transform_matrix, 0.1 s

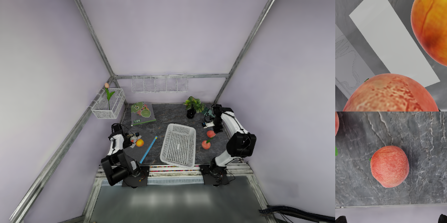R 295 -361 152, 2 -16 -99, 100 -2 2, 90. L 222 404 68, 25 4 -97, -87 -42 -25, 66. Camera -115 66 884, 64 -2 -77, -2 -100 0
right matrix: 0.019 1.000 0.019 0.295 0.986 -0.016 -0.164 -0.361 -0.164 0.022 -0.986 0.152; gripper: 0.090
left matrix: 0.419 -0.872 0.254 0.222 -0.905 -0.424 0.038 0.404 0.074 -0.246 -0.966 0.068; gripper: 0.066

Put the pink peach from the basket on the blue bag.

right gripper: 0.091
left matrix: 0.403 -0.868 0.291 0.232 -0.911 -0.412 0.032 0.405 0.092 -0.278 -0.956 0.058; gripper: 0.052
